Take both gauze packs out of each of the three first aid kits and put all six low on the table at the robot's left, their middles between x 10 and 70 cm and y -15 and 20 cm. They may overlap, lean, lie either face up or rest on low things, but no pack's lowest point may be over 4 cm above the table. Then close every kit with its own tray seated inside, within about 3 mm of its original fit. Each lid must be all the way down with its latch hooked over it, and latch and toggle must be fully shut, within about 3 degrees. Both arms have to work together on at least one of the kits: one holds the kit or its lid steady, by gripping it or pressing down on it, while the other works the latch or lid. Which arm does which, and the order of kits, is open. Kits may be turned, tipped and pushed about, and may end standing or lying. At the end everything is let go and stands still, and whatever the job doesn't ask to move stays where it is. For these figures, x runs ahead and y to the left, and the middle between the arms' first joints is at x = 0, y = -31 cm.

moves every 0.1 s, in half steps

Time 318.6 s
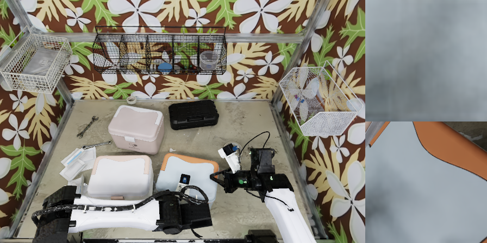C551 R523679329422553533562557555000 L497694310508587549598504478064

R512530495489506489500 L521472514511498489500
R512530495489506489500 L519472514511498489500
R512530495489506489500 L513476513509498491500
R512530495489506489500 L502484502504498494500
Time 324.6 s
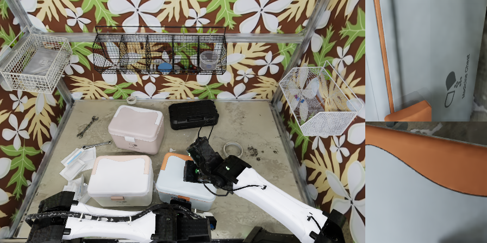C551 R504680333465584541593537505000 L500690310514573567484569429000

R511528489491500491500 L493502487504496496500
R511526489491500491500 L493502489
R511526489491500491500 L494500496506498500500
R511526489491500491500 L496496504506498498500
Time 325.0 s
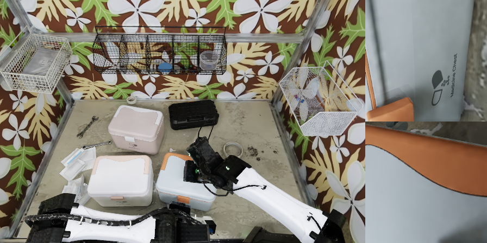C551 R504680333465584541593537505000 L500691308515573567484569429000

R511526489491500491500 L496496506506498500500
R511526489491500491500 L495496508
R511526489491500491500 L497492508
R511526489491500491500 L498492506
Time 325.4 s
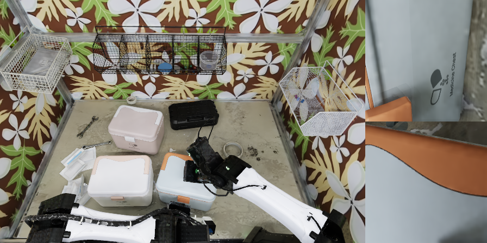C551 R504680333465584541593537505000 L499692308514573567484569429000

R511526489491500491500 L498494506
R511526487491500491500 L498494506
R511526487491500491500 L498496504
R511526489491500491500 L500496502
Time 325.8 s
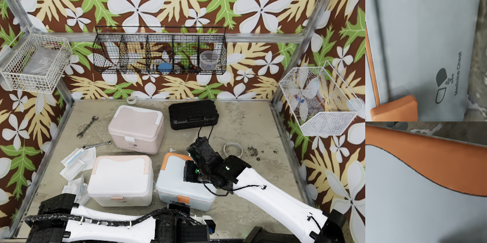C551 R504680333465584541593537505000 L499691308514571569485570431000

R511526489491500491500 L500498502
R511526489491500491500
R511526489491500491500
R511526489491500491500
R511526487491500491500 L504500504
R511526487491500491500 L507498511500502498500
R509526483491502491500 L510498523
R510526481491502491500 L513498533
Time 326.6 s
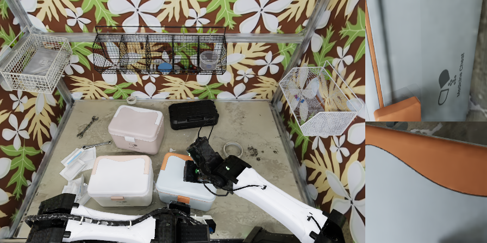C551 R504680333465584541593537505000 L500691309514571569485571431000

R512526479491502491500 L511500537
R510526477491500491500 L509500533498502500500
R510526477491500491500 L508500525
R510526477489500493500 L506500521
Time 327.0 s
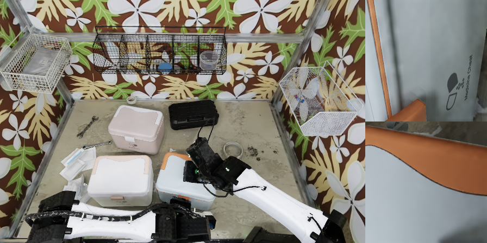C551 R504680334465584543593536504000 L500691312514571568483570431000

R510526477489500493500 L507498519
R510524477487500493500 L507498519
R510526477487498493500 L507498519
R510526477487498493500 L507498519
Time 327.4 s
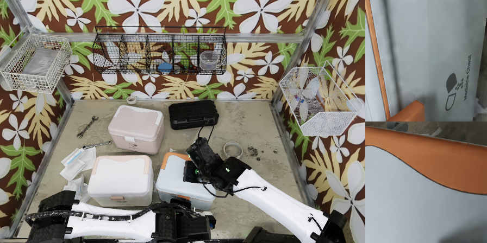C551 R504680334465583543593537504000 L500691312514572568482569430000

R510524477487498493500 L507496517
R510524477487498493500 L505496514
R510524475487498493500 L503496510
R508524475487498493500 L503496508
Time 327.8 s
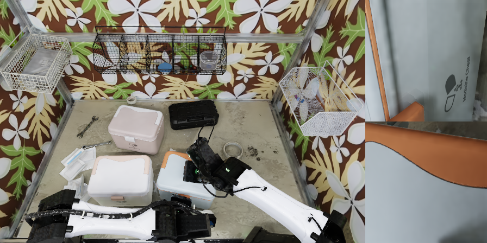C551 R504680334466583544593537503000 L501691313515572567483569430000

R510524477487498493500 L503496508
R508524475487496493500 L502496504
R508524475487496493500 L500496504
R508524475487496493500 L500496504
R508524475487496493500 L500496504
R508524475487496493500 L500496504
R508524475487496493500 L500496504
R508524475487496493500 L500496502
R508524475487496493500 L500496502
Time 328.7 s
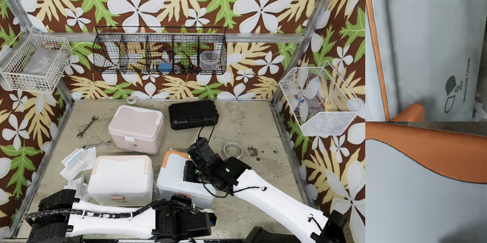C551 R504680334466583544593537503000 L501691314515572568483569430000

R508524475487496493500 L500496502
R508524475487496493500 L500496502
R508524475487496493500 L500496502
R508524477487496493500 L498496502502496500500
R508524477487496493500 L496496502
R508524479487496493500 L492492495
R510524481487496493500 L489488489502496502500
R511522483487496491500 L484482477502496504500
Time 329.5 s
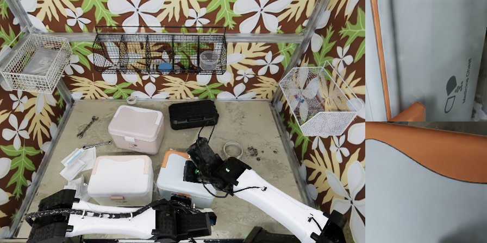C551 R504680334466583544593537503000 L501691314515572568486570430000

R511522485485496491500 L481478464502496506500
R513510485483496489500 L482474448
R513496485483496489500 L483476434496502506500
R511466485483496489500 L487484433492508505500
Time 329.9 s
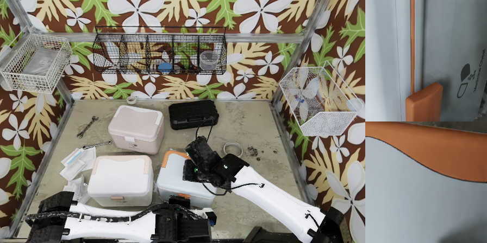C551 R505680333468586539594534502000 L500686312513566574490575434000

R511438487487496491500 L489494435487510507500
R504412498496496498500 L490500449485508507500
R491388517509498507500 L491500457485508507500
R479392530521498516500 L491502459485508507500
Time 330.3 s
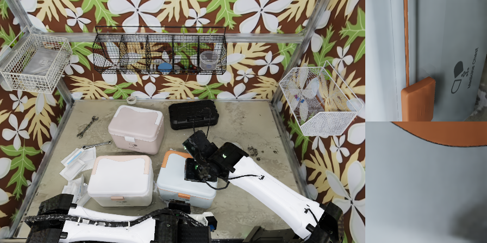C551 R507674329475593528596526499000 L500685310514566574490575435000

R475410536525498518500 L491502459483508507500
R479436534523498516500 L491504459483508507500
R477440536523500516500 L493504459483508507500
R475438538525500518500 L493504463484508505500
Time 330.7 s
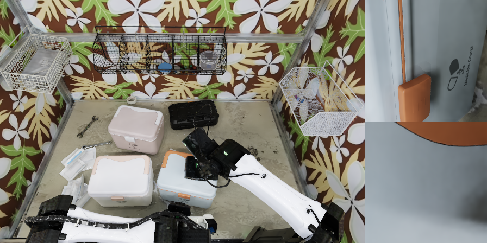C551 R507672329476593527597525499000 L500685307514566573488575435000

R475438540525500518500 L492506473486506505500
R475436540524500520500 L493506483488502503500
R475436540526500520500 L497508490492502501500
R475444536523500518500 L498508494
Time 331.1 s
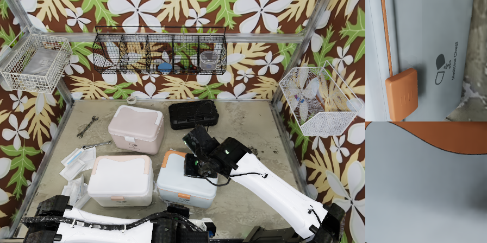C551 R506669330473591530596528501000 L499685305514570570486571431000

R482460529519500514500 L500504496
R488470521515500509500
R495482514509500507500
R499488508506500504500
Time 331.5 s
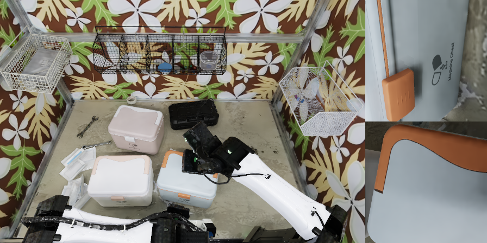C551 R504665333468588536594533503000 L499685304515571569486570430000

R502494504 L498504502
L498504502
L498502502
hold
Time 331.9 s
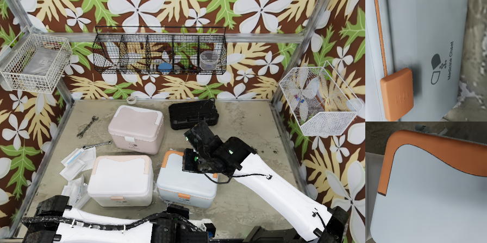C551 R504664333467587537594534503000 L498686304514571569485570430000

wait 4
R496508506502502502500 L505502506
R493516513506502504500 L511504513500502500500
R494542520506504504500 L514508527
R500570524504506502500 L517514538500504500500
R505584518500506500500 L512520545
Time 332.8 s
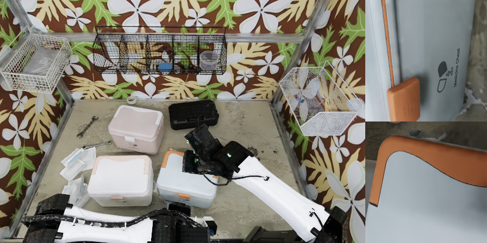C551 R504671336467586539594535502000 L500686308516570569485571431000

R507582515500506500500 L511522541
R508566505500504500500 L511516533498502502500
R510552497500504500500 L514512527
R507532493 L514512527
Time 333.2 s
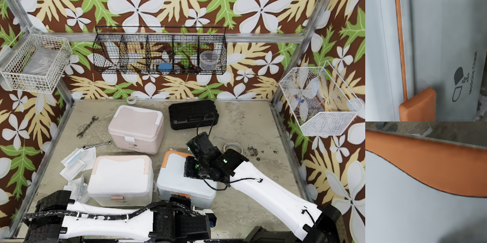C551 R506680336468586539594535500000 L500687313516570570485571432000

R509528489498502498500 L512512529
R507528487496502496500 L510512525
R507528485494502496500 L510512523498498502500
R507528483493502493500 L508512521
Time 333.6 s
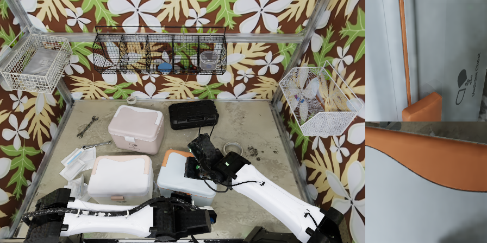C551 R506680336467585542593536501000 L501688315516571569484571431000

R509528483491502493500 L507510517
R507528483491502493500 L507510517
R507528483491502493500 L507510515
R507528483491502493500 L507510515
R507528483491502493500 L507512515
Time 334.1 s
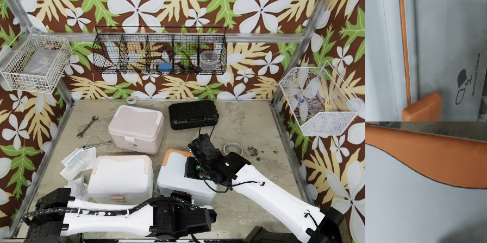C551 R506680336467585542593536500000 L501688316516571569484570431000

R507528483491500493500 L507510513
R507528483491500493500 L507506511
R507528483491498493500 L507500507
R508528481489498493500 L507496507
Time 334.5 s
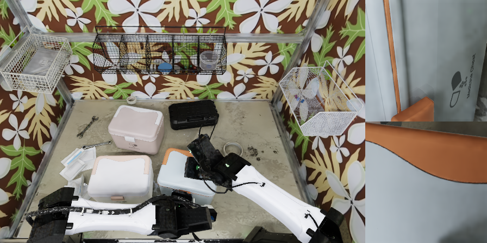C551 R506680337468584544593536500000 L501690316514572568483570430000

R508526481489498493500 L506496504
R507526483489498493500 L506496504
R507526483489498493500 L504496504
R507526483489498493500 L504496502
R507524483489498493500 L504496502
R507524483489498493500 L504496502
R507526483489498493500 L504496502
R507524483488498495500 L502496502
R505524482488498495500 L502496502
R507524483488498495500 L502496502
R505524482489498493500 L502496502
R505524482489498493500 L502496502
R507524483489498493500 L502496502
R507524483488498495500
R507526483489498493500
R505524482488498495500 L500496502
R505524482488496495500 L500496502
R507524485489496493500 L495494494502498500500
R507524485489496493500 L491492487
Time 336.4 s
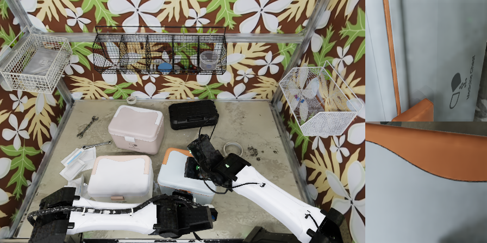C551 R506680337468584544593536499000 L501690317514572568484570430000

R509524487487496493500 L486488475500496500500
R511522487487498493500 L481484462
R511508487485498491500 L476484444
R513494487483498489500 L467488431498500506500
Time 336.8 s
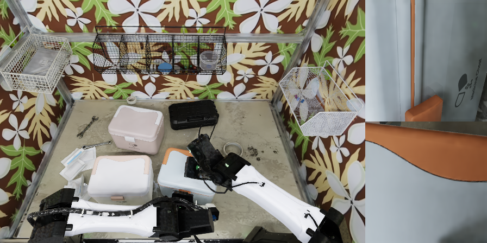C551 R506680337469585543594535499000 L502687315515569571489572432000

R511464487483498489500 L468494427495504510500
R509434491487498493500 L469496435493504509500
R504412502496498498500 L468496455493504509500
R490390523511500507500 L469500467493502511500
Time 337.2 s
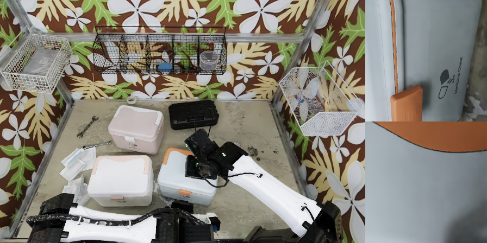C551 R508676333475592531596527496000 L502686309516568571490573432000

R483402531517500511500 L468502473493502511500
R483424533519500514500 L470502473493504511500
R485446531517500511500 L470504473493504511500
R485452531519500512500 L470504473493506513500
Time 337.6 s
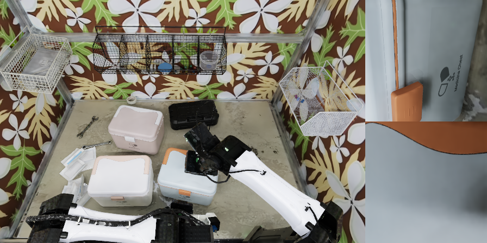C551 R508671333475592531596527496000 L502685308516568571490573432000

R483450533519500514500 L472506476493504511500
R483448535521500514500 L475508484493504511500
R483448535521500514500 L481512490493502509500
R483448537521500514500 L486514495495502508500
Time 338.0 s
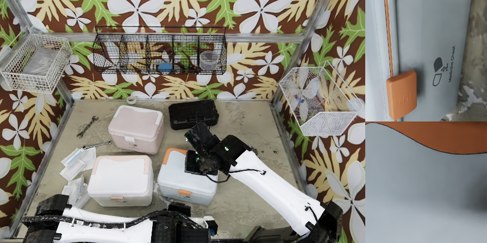C551 R507669333474591531596528497000 L500684306516570570487571431000

R483454533519500514500 L490512497498500506500
R486466525515500509500 L496508500
R493482515509500507500
R499488510508502503500
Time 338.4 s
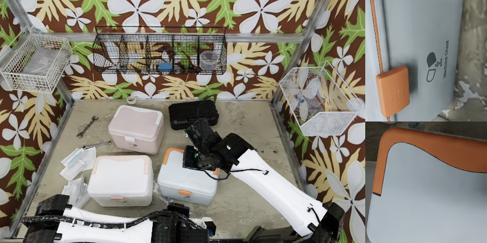C551 R505665336470588537594533499000 L499686306514571569486570430000

R502494506
R504496502
R504496500
R504498498
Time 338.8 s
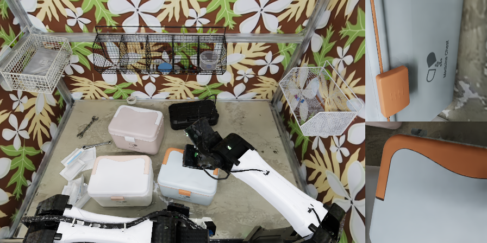C551 R505664337470587539594533499000 L499686306514571569486570430000

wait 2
R500502498
R500504498
R500504496
R500504496
R500504498
R502504498
R498510506500500502500 L506504504500502500500
R493518511504500504500 L509506509
R493544517504502504500 L514512521500504498500
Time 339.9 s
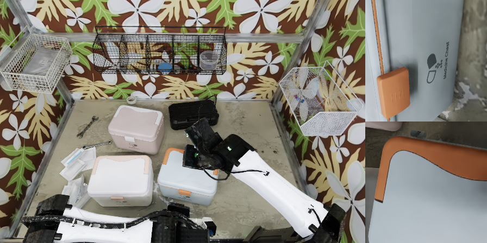C551 R505666338470587539594533499000 L499685306515571569486570430000

R494564524503502506500 L518518530500506500500
R498572520504504504500 L515526539500506502500
R499570516502504504500 L513530541500506504500
R500550506 L509530533500506504500
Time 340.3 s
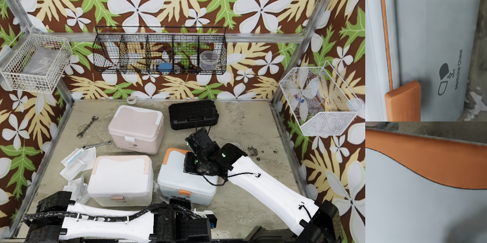C551 R506679338472588538595532497000 L500688312515570569487571431000

R502536502504500504500 L506526527500506504500
R504524498 L505520514
R507528493496500500500 L503514506498504504500
R507528493494500498500 L504512502
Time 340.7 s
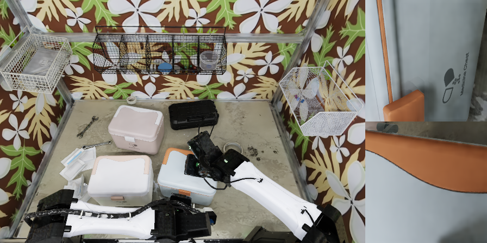C551 R506680339469585542593535498000 L501690314515570570486571431000

R507528493492500495500 L502512502
R507528493490500495500 L502510502
R507528493490500495500 L502508502
R507528493490500495500 L502508502
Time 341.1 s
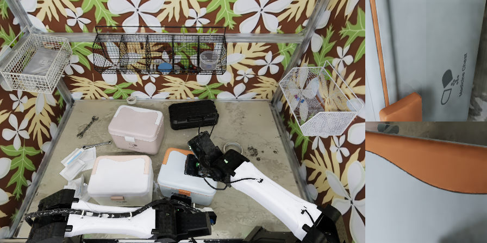C551 R506680339468585542593536498000 L501690314515571569485571431000

R507528493490500495500 L500506500
R507528493491500493500
R507528491491500493500
R509526491491500493500
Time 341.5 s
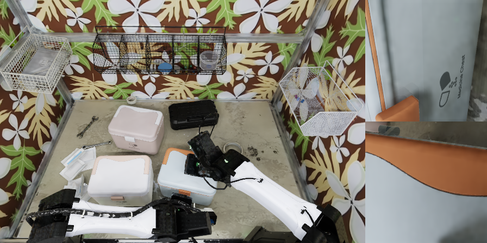C551 R506680339468585543593537498000 L501691314515571569484570431000

R509526491491500493500
R509526489491500493500
R509526489493500493500
R509526491493500491500
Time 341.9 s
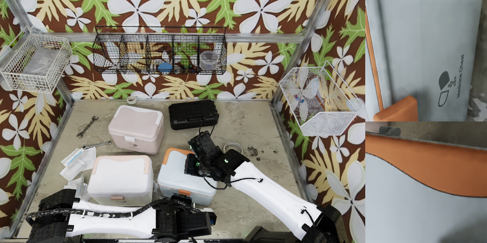C551 R506680339467584543593537498000 L501691314515571569483570431000

R509526489491500491500
R509526487491500491500 L504498504
R509526487491500491500 L505498508500502498500
R509526483491500491500 L508498521
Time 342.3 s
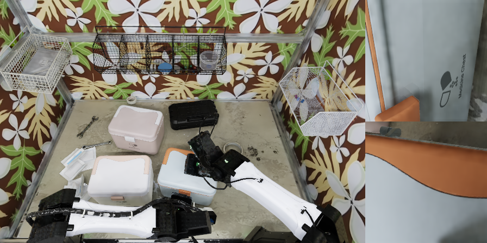C551 R506680339467584543593537498000 L501691315515571569484570431000

R508526479491500491500 L512498529
R508526477491500491500 L512498527
R510526477491500491500 L512498525
R510526475489498491500 L510496523502498498500
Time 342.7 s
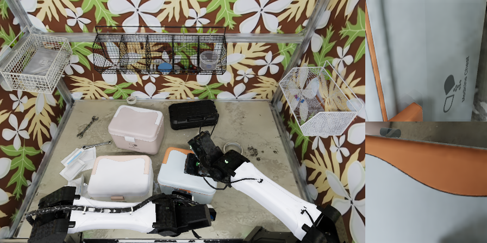C551 R506680340467583544593538497000 L501692318515573567481568429000

R510526473489498489500 L508494521504496496500
R508526473489498491500 L509492519506496497500
R508526473489498491500 L509488517506496495500
R508526473487496491500 L509488517506496495500
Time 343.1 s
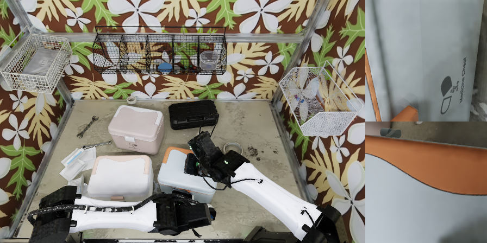C551 R506680340468583545593538497000 L501693318515573566481568429000

R508524473487496491500 L509488517506496495500
R508526473487496491500 L509488517506496495500
R508524473487496491500 L509486517506496495500
R510524475487496491500 L509486515506496495500
